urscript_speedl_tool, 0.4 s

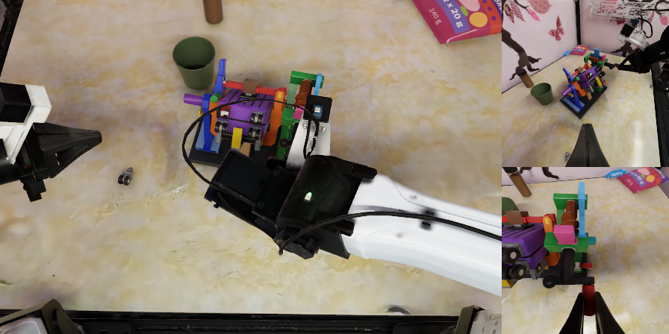R 79 548 247, 19 70 69, 98 -5 -21, 14. L -216 479 254, 85 30 44, 46 0 -89, 0. Camera 712, -1 91 41, 100 1 0

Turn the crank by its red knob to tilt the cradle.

speedl(in_tool([0.012, -0.016, -0.011, 0.00, -0.01, 0.00]), a=5) # right
rq_move(225) # right
speedl(in_tool([0.000, 0.000, 0.000, 0.00, 0.00, 0.00]), a=5) # left
rq_move(255) # left
